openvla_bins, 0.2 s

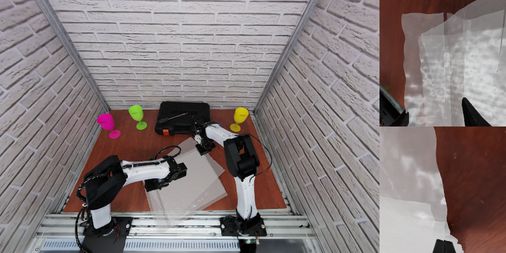R 91 167 881, -1 65 76, 88 -36 31, 0. L -198 303 739, -54 48 69, 78 -1 62, 57. Camera 805, 1 -63 -78

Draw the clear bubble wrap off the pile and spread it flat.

128 129 128 128 128 128 0 131 128 130 136 140 120 174
